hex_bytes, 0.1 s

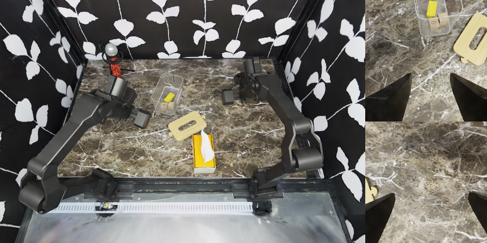R 236 710 509, -7 90 42, 99 1 15, 86. L -196 659 405, 21 87 45, 90 0 -43, 45. Camera 859, -1 87 49, 100 1 0

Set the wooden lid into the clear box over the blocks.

7E28B778A7BC88586C0008008008008008008007B6
